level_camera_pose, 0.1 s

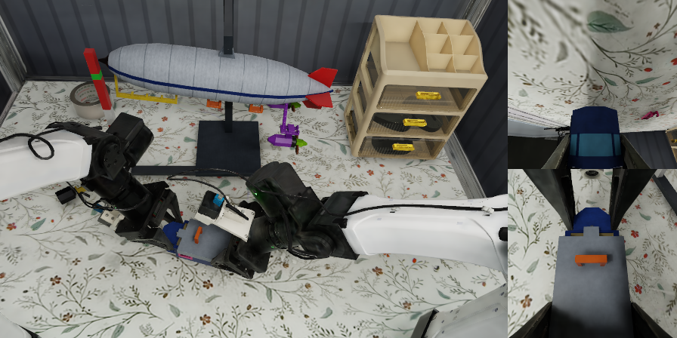R -22 611 319, -67 72 17, 25 -1 97, 66. L -117 621 344, 53 84 -12, 25 -2 97, 42. Camera 696, 4 78 63, 100 -5 0
R495653330433572517525499597066 L471655336553584488525498597042

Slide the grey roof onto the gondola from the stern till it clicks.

R494653330435574519524497597055 L469657336549586488524500597031
